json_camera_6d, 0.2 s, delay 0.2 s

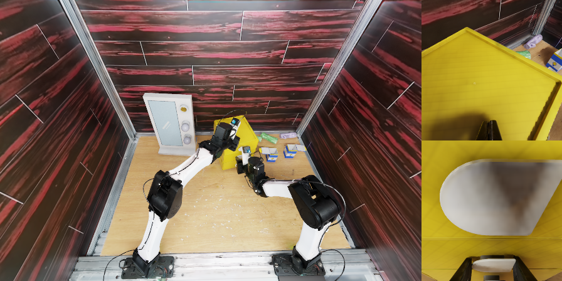R 162 94 936, -25 -45 86, 96 -19 18, 37. L 122 -17 880, 51 -23 83, 81 44 -38, 0. Camera 882, 1 -66 -75
{"right": {"position": [0.162, 0.094, 0.936], "rotation": [-0.085, -0.871, -0.484, 0.965, -0.194, 0.179], "gripper": 0.037}, "left": {"position": [0.122, -0.017, 0.880], "rotation": [0.276, -0.867, -0.414, 0.814, 0.440, -0.380], "gripper": 0.000}}

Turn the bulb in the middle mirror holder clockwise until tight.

{"right": {"position": [0.160, 0.093, 0.942], "rotation": [-0.095, -0.882, -0.461, 0.963, -0.199, 0.182], "gripper": 0.029}, "left": {"position": [0.122, -0.003, 0.890], "rotation": [0.299, -0.879, -0.372, 0.814, 0.438, -0.382], "gripper": 0.000}}
